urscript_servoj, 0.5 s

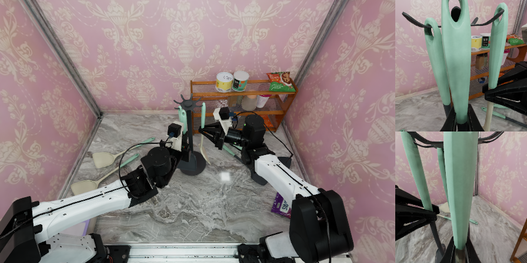R joints 13 86 57 27 -58 1, 367 -72 297, 32 95 -3, 94 -33 -8, 12. L joints -54 84 58 23 -35 1, 339 -9 310, 94 -34 -4, -34 -94 -4, 13. Camera -47 -55 795, 63 0 -78, 0 -100 0
servoj([0.2302, 1.5091, 0.9866, 0.4756, -1.0088, 0.0261]) # right
rq_move(222) # right
servoj([-0.9485, 1.4643, 1.0061, 0.3988, -0.6104, 0.0136]) # left
rq_move(219) # left

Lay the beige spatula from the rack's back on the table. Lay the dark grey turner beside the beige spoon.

servoj([0.1408, 1.3697, 1.0786, 0.0604, -1.0344, -0.1721]) # right
rq_move(255) # right
servoj([-1.0347, 1.2672, 0.9549, 0.2146, -0.6926, -0.0218]) # left
rq_move(255) # left
